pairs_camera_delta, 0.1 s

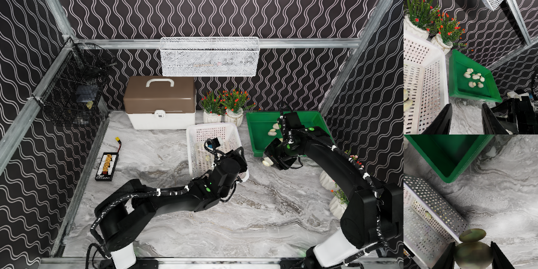R 256 97 866, -23 37 90, 68 73 -13, 42. L 126 62 824, 39 -57 72, 69 -34 -64, 38. Camera 884, 0 -63 -78

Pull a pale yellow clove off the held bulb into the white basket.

R: position x=-61 y=-58 z=+4 rotation rx=+5.4 ry=-17.6 rz=-0.7 grip=-7 | L: position x=+0 y=+0 z=+0 grip=+1
